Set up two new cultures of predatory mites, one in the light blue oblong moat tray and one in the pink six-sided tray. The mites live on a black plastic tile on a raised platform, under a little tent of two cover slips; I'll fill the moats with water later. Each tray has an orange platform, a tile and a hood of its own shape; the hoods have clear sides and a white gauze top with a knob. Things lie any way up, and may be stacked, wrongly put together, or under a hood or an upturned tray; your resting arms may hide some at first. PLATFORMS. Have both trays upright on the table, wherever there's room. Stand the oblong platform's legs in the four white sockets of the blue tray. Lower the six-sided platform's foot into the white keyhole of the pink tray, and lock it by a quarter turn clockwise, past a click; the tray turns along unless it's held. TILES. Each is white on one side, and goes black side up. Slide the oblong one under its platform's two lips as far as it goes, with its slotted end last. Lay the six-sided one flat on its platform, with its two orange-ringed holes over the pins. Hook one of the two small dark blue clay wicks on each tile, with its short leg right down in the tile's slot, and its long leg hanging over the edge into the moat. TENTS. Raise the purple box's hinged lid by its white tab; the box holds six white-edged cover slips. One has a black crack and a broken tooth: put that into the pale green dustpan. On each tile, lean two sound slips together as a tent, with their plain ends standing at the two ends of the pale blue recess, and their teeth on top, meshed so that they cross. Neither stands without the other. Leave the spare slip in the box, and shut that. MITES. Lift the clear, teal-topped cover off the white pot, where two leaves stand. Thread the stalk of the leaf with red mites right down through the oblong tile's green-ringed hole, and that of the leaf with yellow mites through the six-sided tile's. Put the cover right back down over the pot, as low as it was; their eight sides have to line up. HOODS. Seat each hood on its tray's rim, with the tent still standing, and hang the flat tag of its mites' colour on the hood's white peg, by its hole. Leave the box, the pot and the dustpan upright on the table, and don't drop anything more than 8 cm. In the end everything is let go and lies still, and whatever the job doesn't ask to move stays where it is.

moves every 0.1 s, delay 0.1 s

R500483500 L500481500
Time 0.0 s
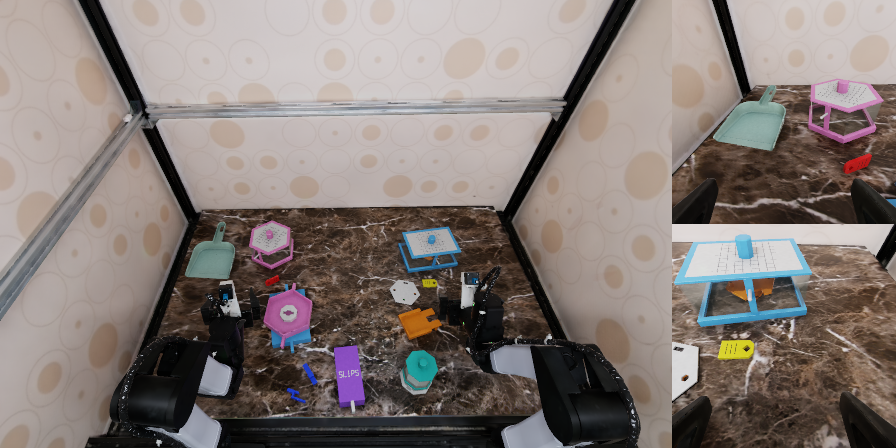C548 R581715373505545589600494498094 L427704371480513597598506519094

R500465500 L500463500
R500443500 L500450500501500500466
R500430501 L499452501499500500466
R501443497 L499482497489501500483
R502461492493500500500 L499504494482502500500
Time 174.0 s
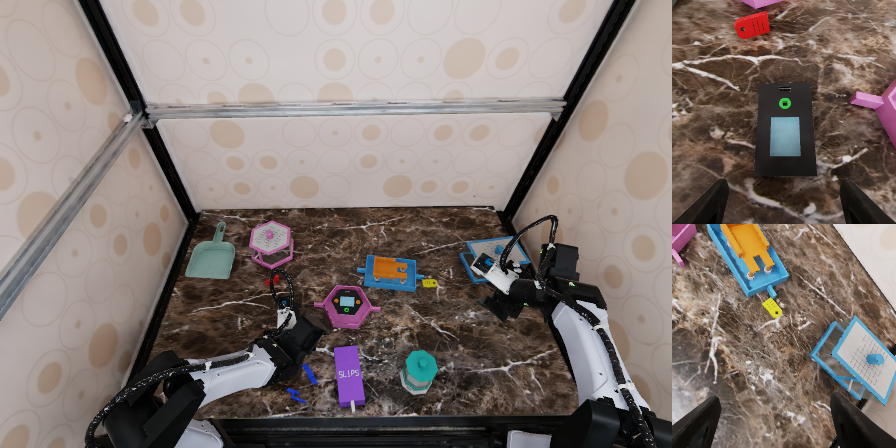C548 R590685356471573562562465570080 L466723351490570571598497517078

R514493493502505495500
R511494495502504495500
R509495496502504495500
R508496497502503495500
R508496497502503495500
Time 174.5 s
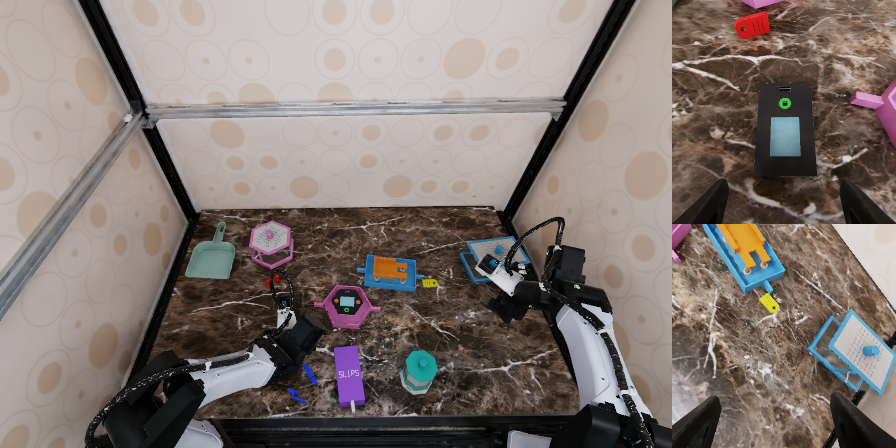C548 R591685355473573562563464569080 L466723351490570571598497517078

R508495498502503495500
R508495498502504495500
R507495499502503496500
R505497500501502498500
R503499501
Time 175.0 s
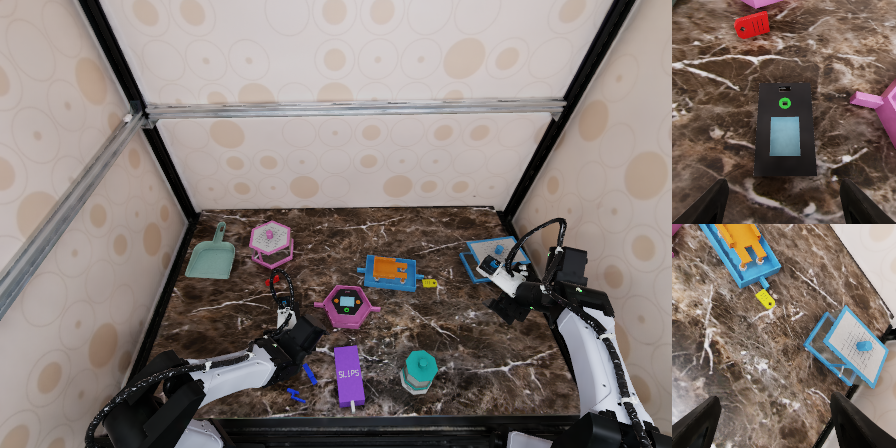C548 R593684354476573564562461568080 L466723351490570571598497517078

hold
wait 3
L499505504
L497511507
L498510507
L498511508
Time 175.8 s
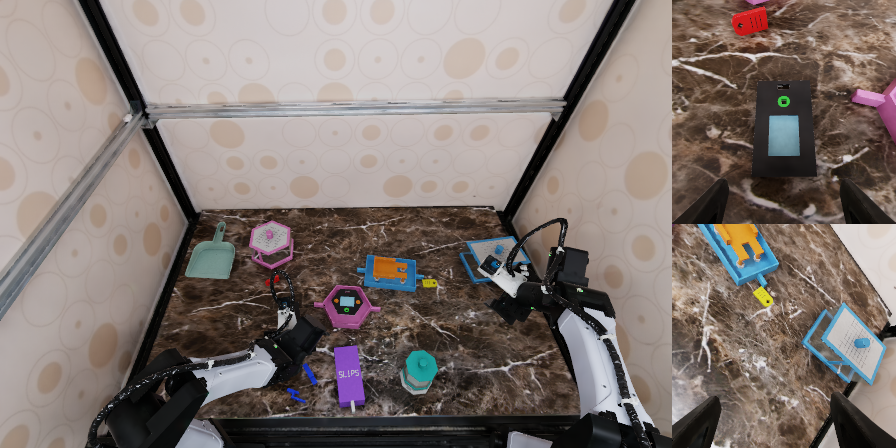C548 R593684354478574564563461567080 L466726351490571570599498517078

L500508510
L499508510
L499506508
L499505508
L499505509
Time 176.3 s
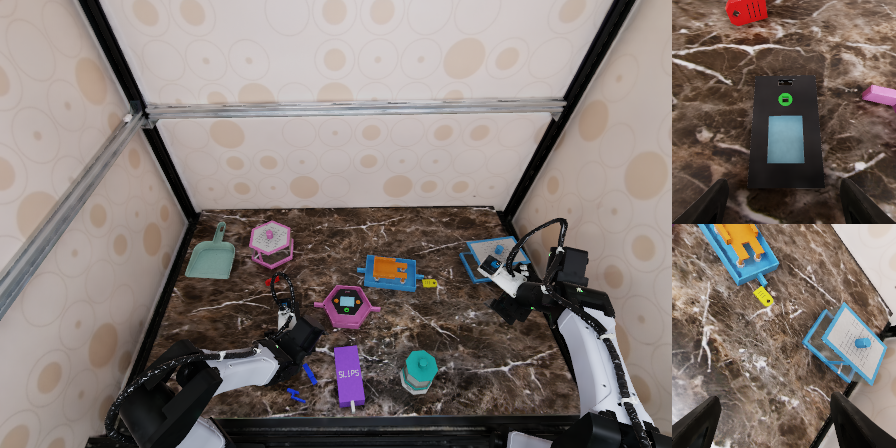C548 R593684354477574564563461567080 L466729353490571570599497517078

L498507509
L498508508
L499505507
L500502506
L499501504
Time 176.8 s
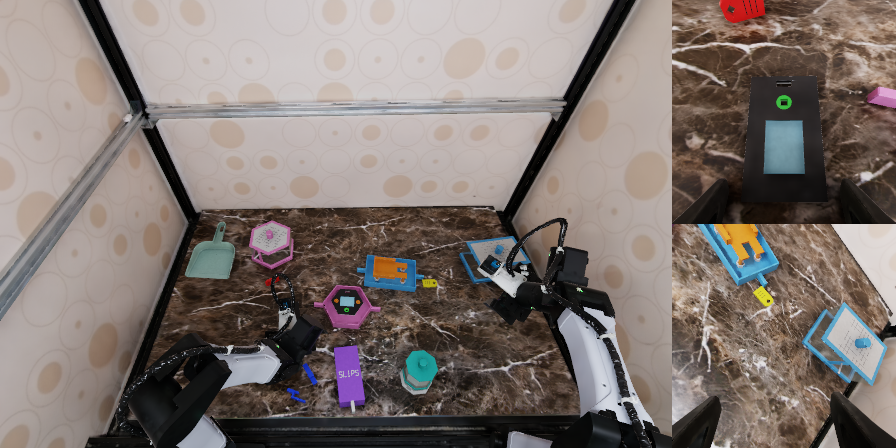C548 R593684354478574564563461567080 L466731354490570570599497517078

L498500504
L498500504
L498501503
L499501503
hold
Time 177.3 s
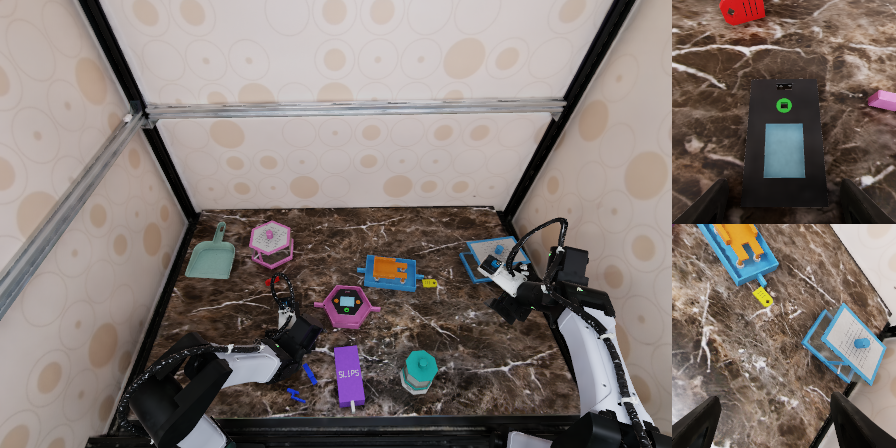C548 R593684354477574564563461567080 L466731355490570571599497517078

hold
hold
hold
hold
L499500499500499500460
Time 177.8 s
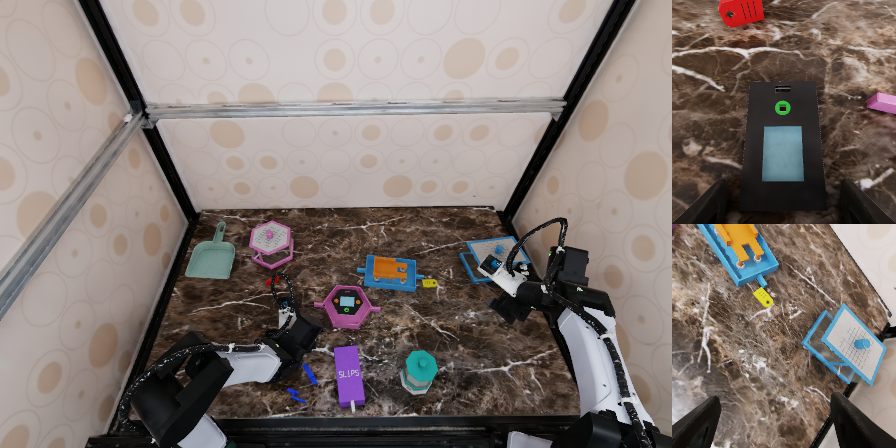C548 R593684354477574564563461567080 L466731355490570571599496517078

L499500499500499500460
L499500499500499500460
L499500499500499500460
L499500499500500500460
L499500499500500500460
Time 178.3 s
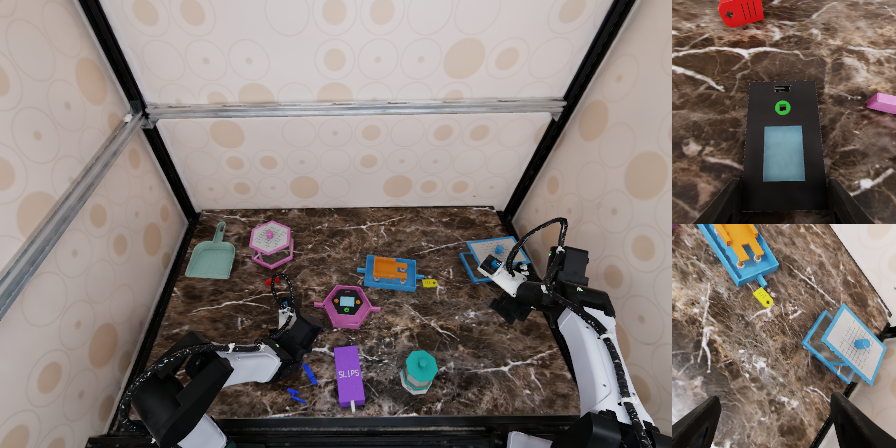C548 R593684354477574564563461567080 L466731355490570571599496517059

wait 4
L501496501
L502491503501500499490
L502485503
L502480503
L502471502
L502462503502500499490
L503468504
L503478504
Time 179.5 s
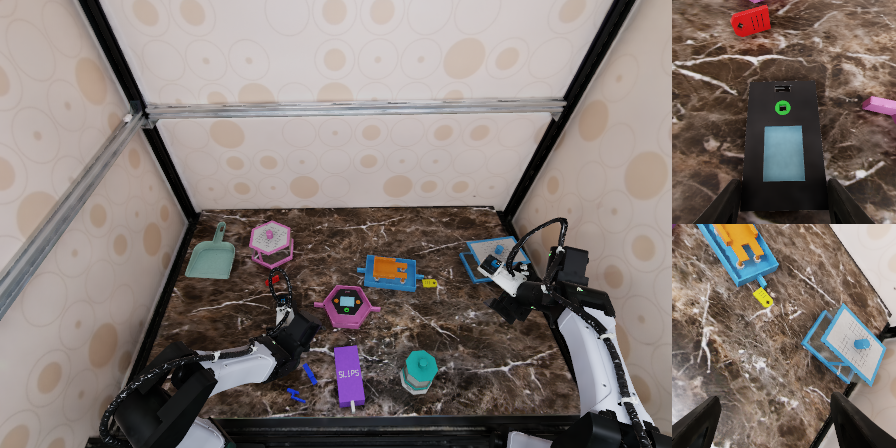C548 R593684355477573564563461567080 L465724354490570571599497517059

L502489503
L503491504
L505489506
L505489507503500498490
L505489507503499498490
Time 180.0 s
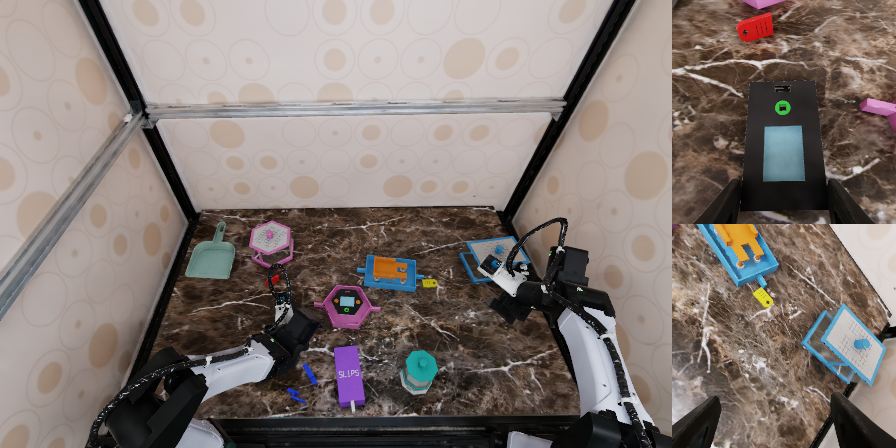C548 R593684355477573564563461567080 L464723353489571569599499517059

L504491505
L502494503
L500497501
hold
hold
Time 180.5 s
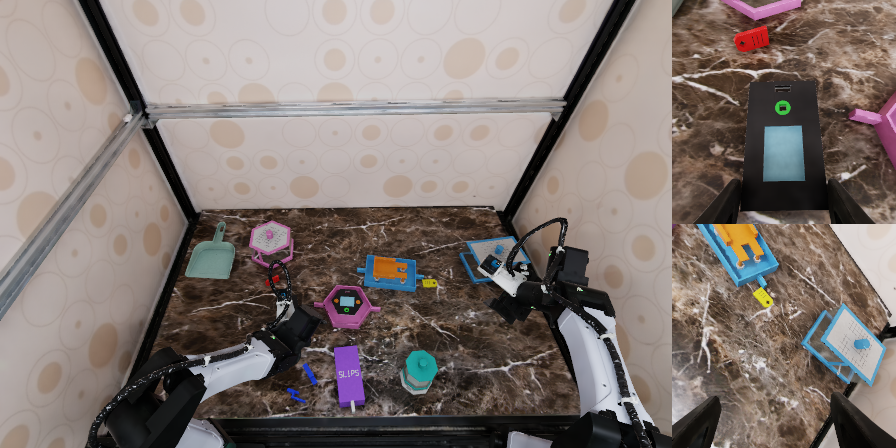C548 R593684355477573564563461567080 L466721355490570571598497517059

hold
hold
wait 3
R489498502500494501505 L508495502502507500490
R477495504499488501505 L517490504504513501490
R465492505498482502500 L525484507506520501490
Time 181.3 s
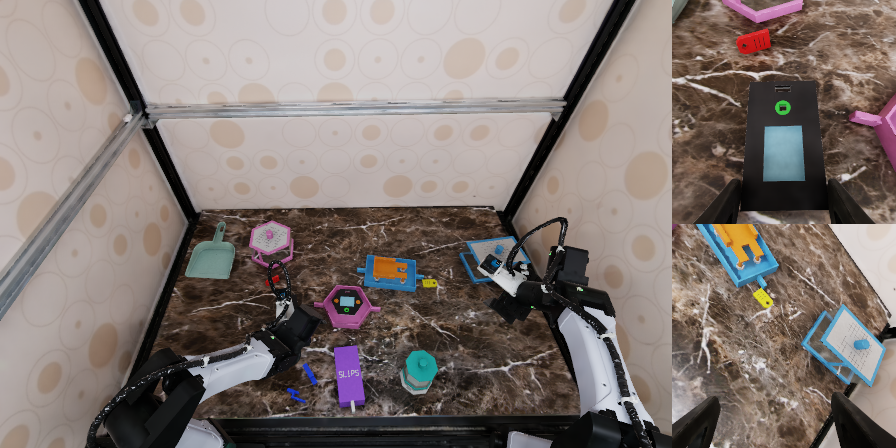C548 R592683356476573564562461568084 L466719356491568572599497515059

R456492503497477503500 L532482507507526501490
R454494500496475504500 L535482508507529501490
R454495498495474504500 L536483508507530501490
R454495497495474504500 L537484507507531501490
R453495496494473504500 L538484506507532501490
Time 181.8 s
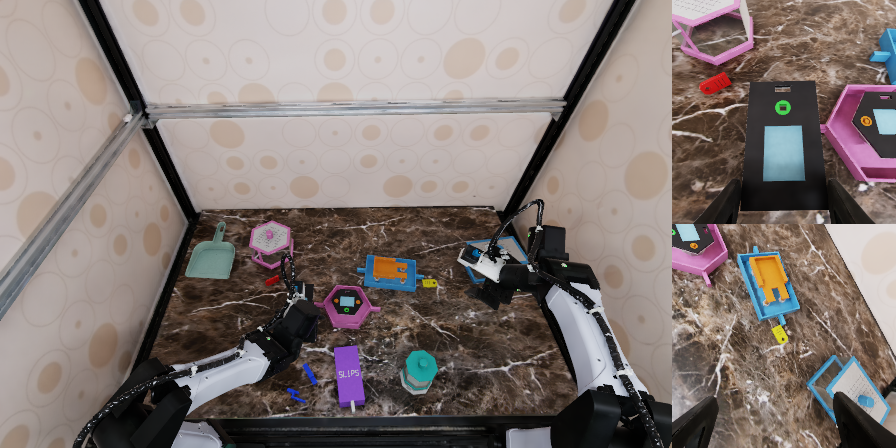C548 R578678361456572554541463583084 L476712360511562578599499487059

R453495495494473504500 L539481507508532500490
R454495494494473504500 L540478508509532500490
R454495492494473504500 L541474509510532499490
R455495490493473504500 L544470510511533498490
R455495490493473504500 L544468511512533498490
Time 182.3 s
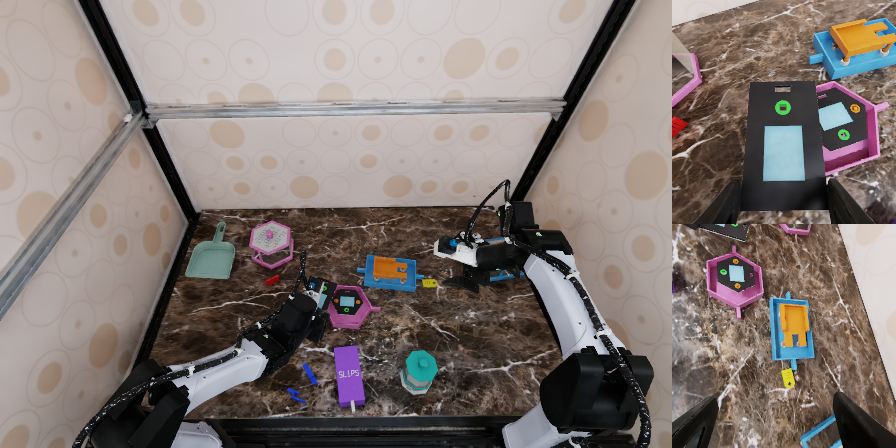C548 R563673365439570536514465593084 L487706362535558573590503456059

R455496489492473504500 L544470510512533498490
R458497487492474504500 L544474509511534499490
R460497486492475504500 L544475508511534499490
R474500483492482503500 L544474507511534498490
R486502481492489502500 L543473505511534498490
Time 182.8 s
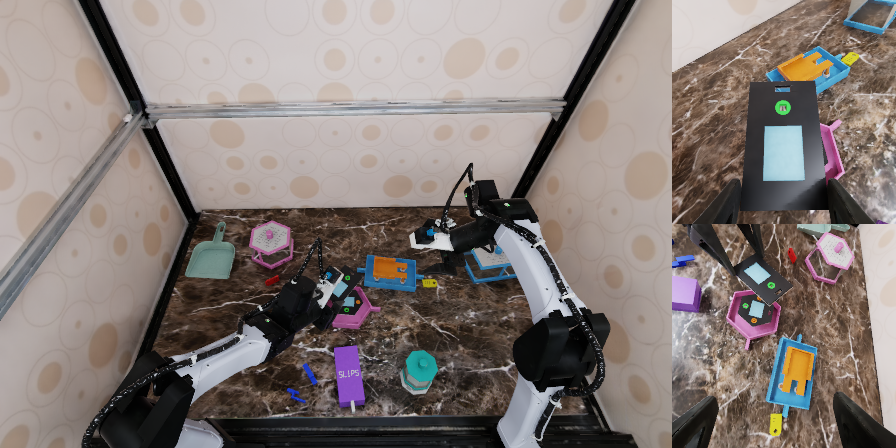C548 R550669369429568517490466593084 L498698366555553565573508432059

R495505480492494501500 L542474504511534498490
R497504483493496500500 L541476502511534499490
R497503486494497500500 L531485498508527499490
R497503487494497500500 L527489496506525499490
R497503490495497501500 L524491496505523499490
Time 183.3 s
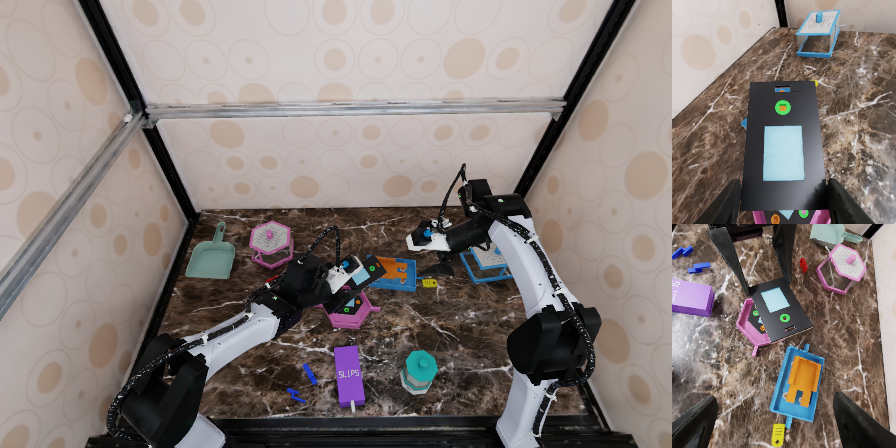C548 R548670366428568511484469594084 L511689370573546550549516414059

R497502493497498501500 L524489498505522499490
R498502496 L521491497504519499490
R499502498 L518494496504517499490
R500502499 L516496496503516499490
R500502500 L515497497503515498490
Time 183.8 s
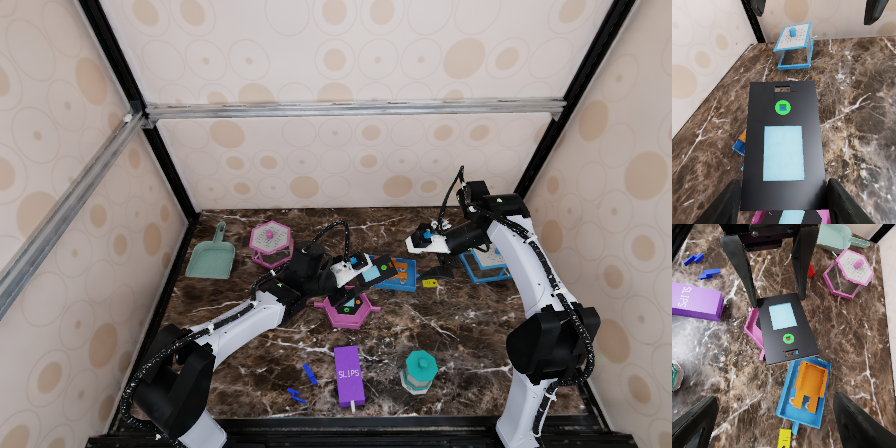C548 R547669364427568507483471594084 L517685371580545539533520408059

R501502500 L515496497502514498490
R501503500 L514495497502514498490
R500502500 L515494497502514498490
L512496497502512498490
L509500496501510498490
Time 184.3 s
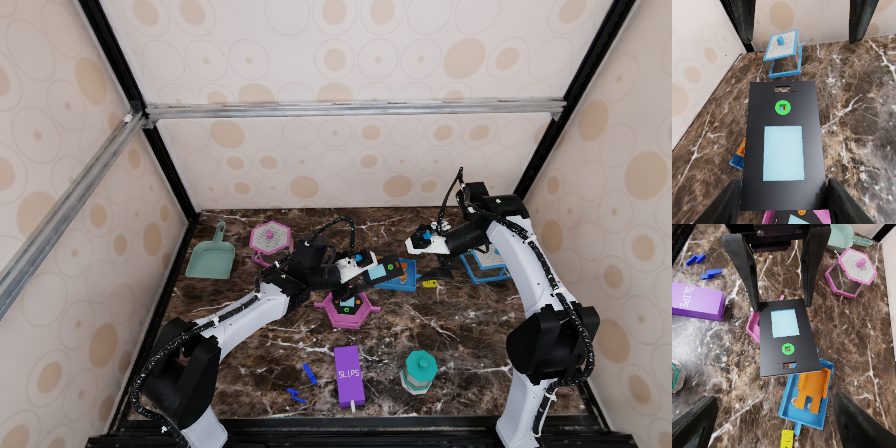C548 R547670364427568507483472594084 L520683372583545532524523406059

L507502496500508498490
L507502496500507497490
L506501497500507497490
L507500498500507497490
L506499498501506497490
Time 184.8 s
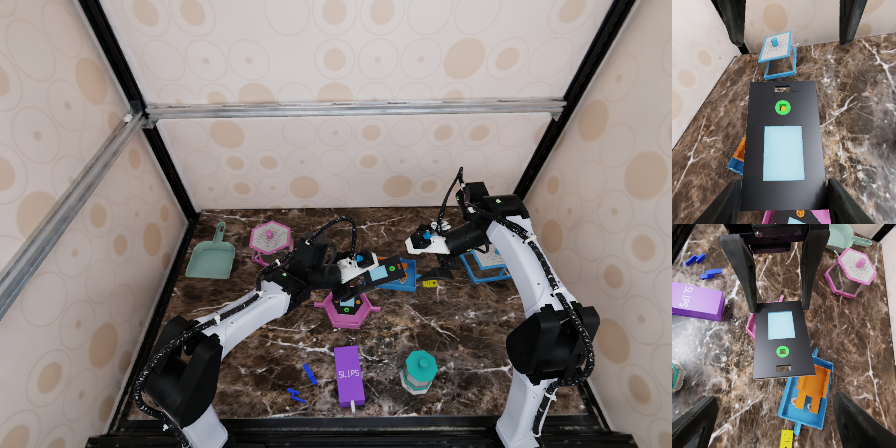C548 R547670364427568507483472594084 L521684371584545529521523405059

L505497498501504497490
L503495498502502497490
L502496500
hold
hold
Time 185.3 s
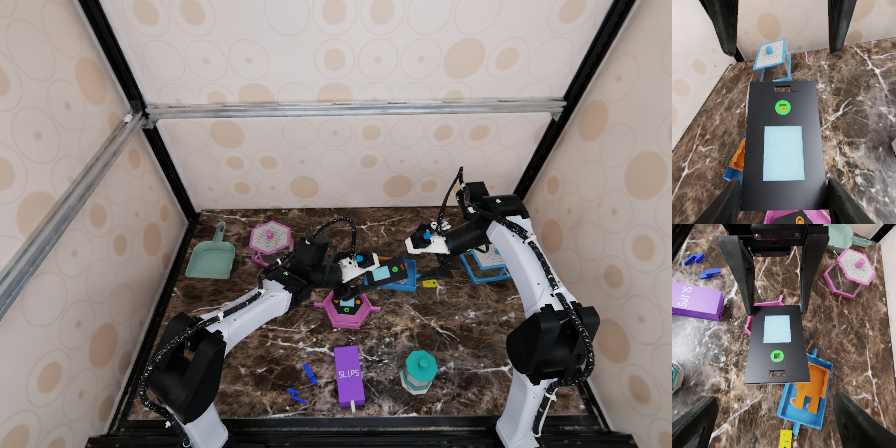C548 R547670364427568507483472594084 L523683371587542526517523404059

L499502499
L499503499
L499504499
L499504499
L499503499
L499503499
hold
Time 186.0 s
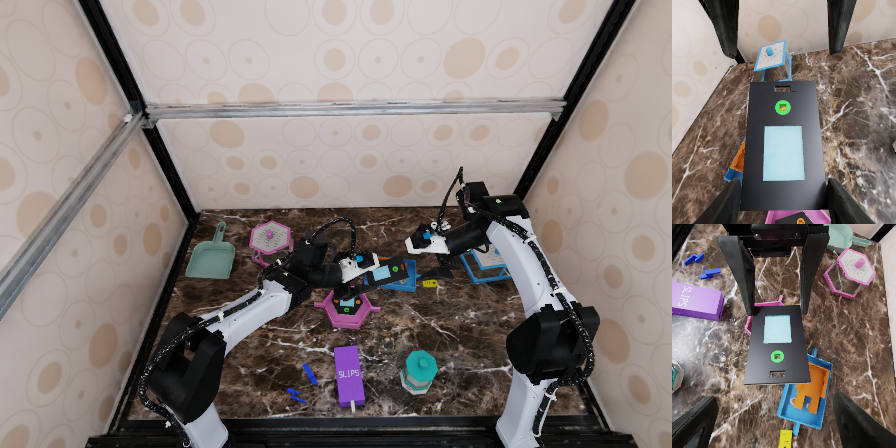C548 R547670364427568507483472594084 L523683371587542526517524404059

hold
hold
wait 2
R498502500
R495505500
R493507500
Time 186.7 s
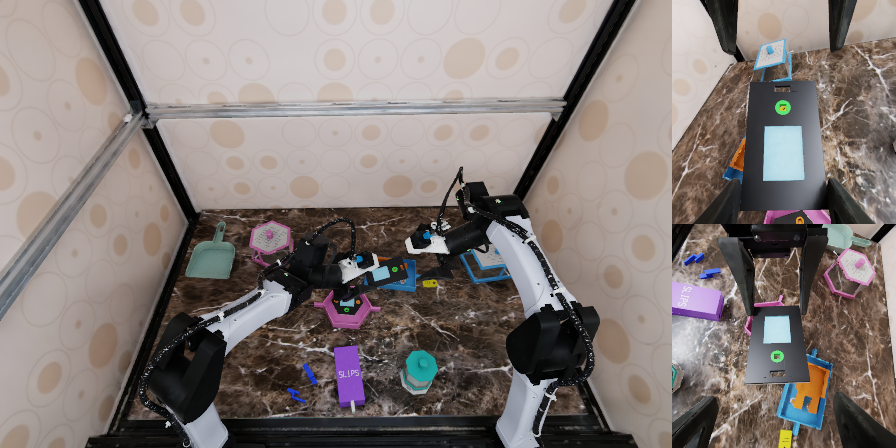C548 R547670364427568507482472594084 L523683371587542526518523404059

R492507501500501499500
R493505502
R494504502
R495505502502502498500
R495504502502502498500
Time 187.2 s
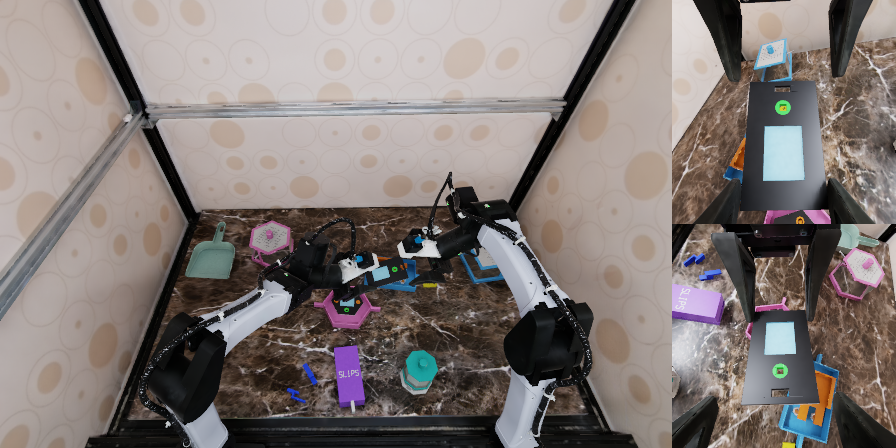C548 R543675364427568504481474595084 L523683371587542526518523404059

R497500502503502498500
R498499502503502498500
R499500502503503498500
R499500502503503498500
R499501502503502497500
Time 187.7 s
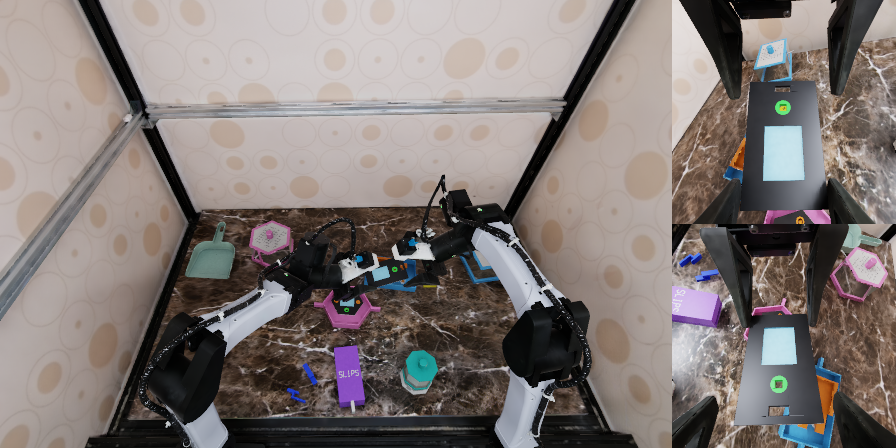C548 R540677364427568505482474595084 L523683371587542526518523404059

R498501503503502497500
R499501502503502497500
R500500501502502498500
R502498502502502498500
R504495502503502498500
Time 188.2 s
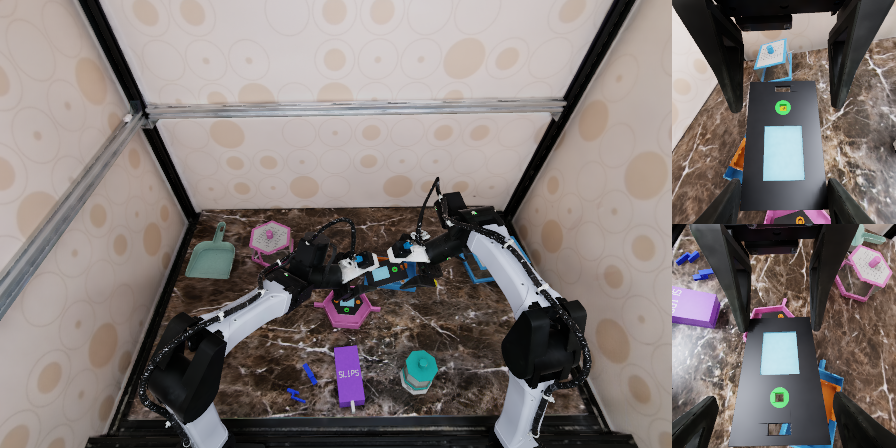C548 R539679364427569505481473595084 L523683371587542526518523404059

R504495502502502498500
R504495502502502498500
R503495501502502498500
R502495501
R502496501
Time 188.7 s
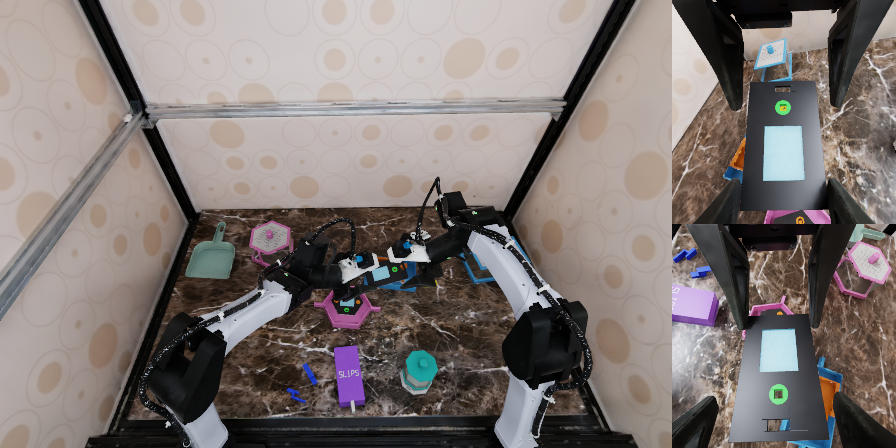C548 R539679365429570506482473595084 L523683371587542526518523404059

R501498501
hold
hold
R499500501500500501460
R499500501500500501460
